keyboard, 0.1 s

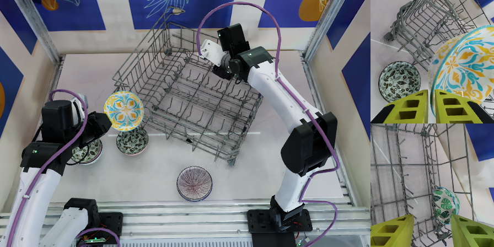R 122 674 642, -10 72 69, 48 -58 66, 34. L -241 688 424, 36 60 72, 79 -61 11, 4. Camera 938, -1 86 52, 100 1 0

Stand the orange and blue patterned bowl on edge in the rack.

R> a6 r2 s5 k1 j2 z4 L> d9 r5 w10 i1 e1 j1 x4
